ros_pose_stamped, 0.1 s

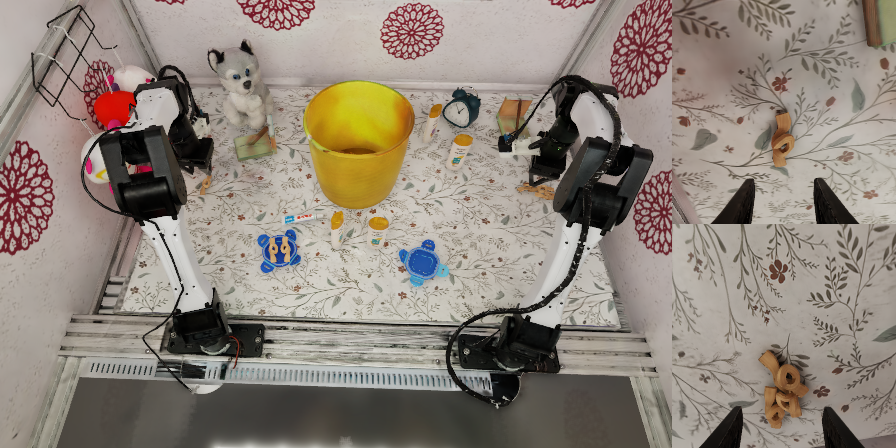R 425 -417 65, 0 0 -100, 96 -27 0, 51. L 395 411 67, 0 0 -100, -6 -100 0, 39. Camera -190 34 873, 49 3 -87, 5 -100 -1
right_pose: {position: {x: 0.4248, y: -0.4166, z: 0.0653}, orientation: {x: -0.796, y: -0.605, z: -0.002, w: 0.001}}
right_gripper: {position: 0.0507}
left_pose: {position: {x: 0.3952, y: 0.4106, z: 0.0666}, orientation: {x: 1.000, y: -0.030, z: 0.000, w: 0.001}}
left_gripper: {position: 0.0393}

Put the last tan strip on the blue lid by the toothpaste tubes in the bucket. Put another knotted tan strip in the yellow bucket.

right_pose: {position: {x: 0.4229, y: -0.4158, z: 0.0674}, orientation: {x: -0.796, y: -0.606, z: 0.000, w: 0.005}}
right_gripper: {position: 0.0510}
left_pose: {position: {x: 0.3942, y: 0.4106, z: 0.0684}, orientation: {x: 1.000, y: -0.030, z: -0.004, w: 0.001}}
left_gripper: {position: 0.0402}
